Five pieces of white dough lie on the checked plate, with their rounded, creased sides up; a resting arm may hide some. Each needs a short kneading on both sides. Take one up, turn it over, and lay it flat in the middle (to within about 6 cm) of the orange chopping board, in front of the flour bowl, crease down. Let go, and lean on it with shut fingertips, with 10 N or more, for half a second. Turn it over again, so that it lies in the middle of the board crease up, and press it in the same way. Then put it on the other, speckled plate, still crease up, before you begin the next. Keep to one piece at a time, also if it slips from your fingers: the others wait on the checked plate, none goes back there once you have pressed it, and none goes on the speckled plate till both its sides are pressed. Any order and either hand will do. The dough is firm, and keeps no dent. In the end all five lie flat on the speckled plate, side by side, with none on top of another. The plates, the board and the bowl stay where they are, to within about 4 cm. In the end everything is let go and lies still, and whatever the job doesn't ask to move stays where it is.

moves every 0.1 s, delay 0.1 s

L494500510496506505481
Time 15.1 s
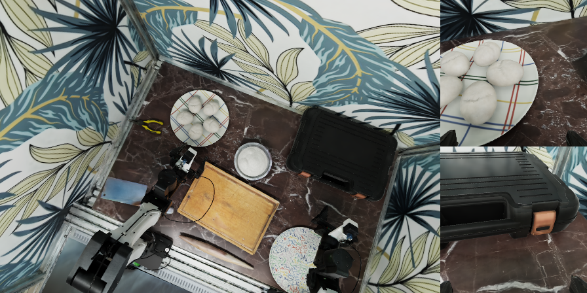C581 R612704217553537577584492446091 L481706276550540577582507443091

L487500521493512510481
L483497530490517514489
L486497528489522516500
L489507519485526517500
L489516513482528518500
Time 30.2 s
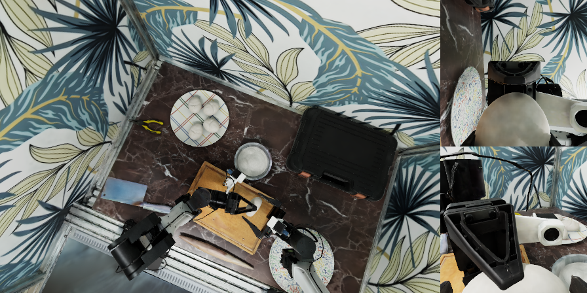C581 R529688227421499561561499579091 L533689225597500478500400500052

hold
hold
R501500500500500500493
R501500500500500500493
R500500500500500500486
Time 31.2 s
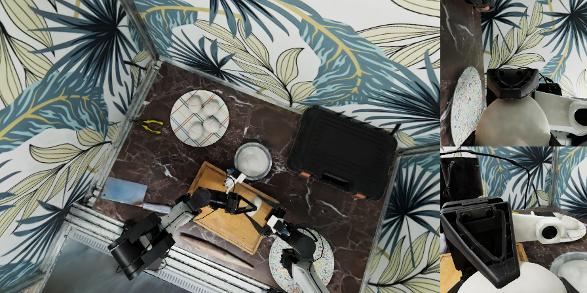C581 R529688227421500562562500579068 L533689225597500477500400501052

R500500499500500500486
R500500499500500500493
R500500499500500500493
R500500499500500500493
hold
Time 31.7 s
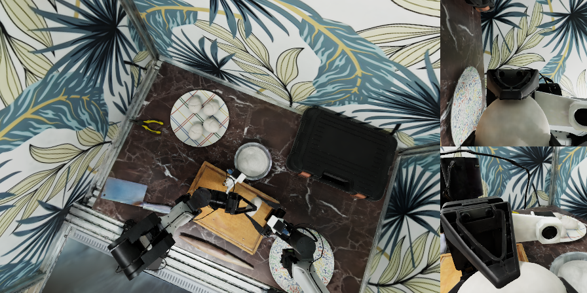C581 R529688227421500562562500579067 L533689225597500477500400501052

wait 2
L500500500500500500528
L500500500500500500528
L486501503500500501519
L472502505
R505498496495502495490 L460503508500498501500
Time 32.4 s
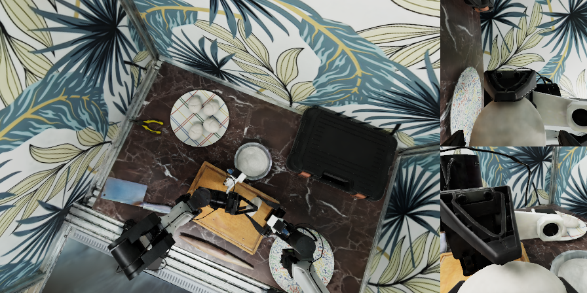C581 R529689227421501562562501579067 L532689226598500478500400501079

R510499493489504490490 L454498507501497500500
R510502488484505485490 L455494505502497498500
R507507486482506482490 L457492505503497498500
R499522489477506481490 L458494506503497498500
R492529494475507480490 L459495506502497499500
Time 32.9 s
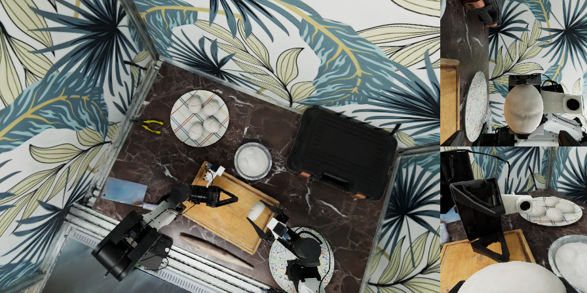C581 R532687223426518564566504575067 L516690233599501487501400502079

R483527496475506480490 L460496505502497499500
R483522497477507480490 L461497505501497500500
R486517499479507480490 L463498504501497500500
R487514501480508480490 L464498504501498500500
R487515501479508480490 L465500503501498500500
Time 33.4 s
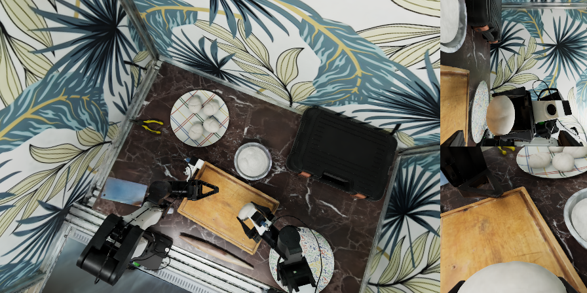C581 R523696222439555557572510568067 L499689241600501499501400501079

R487520500477508480490 L466500503501498500500
R489523498476509480490 L469499500501498500500
R490522497477509480490 L472498499500498500500
R491521497477509480490 L482498494
R491520496477508480490 L491499491
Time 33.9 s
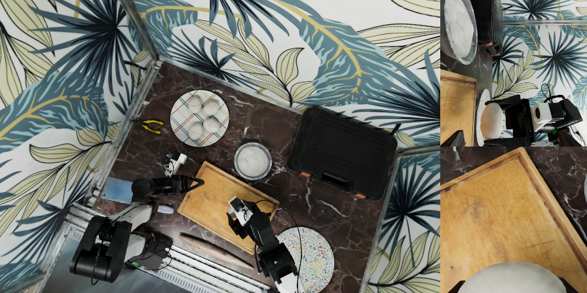C581 R516703223457579544579510561067 L488689246600500507500400500079

R493521495477508480490 L498500488
R494522492477508480490 L498501489
R498523489477508481490 L498501490
R501520488479507482490 L498500491
R504516487482506484490 L499500493
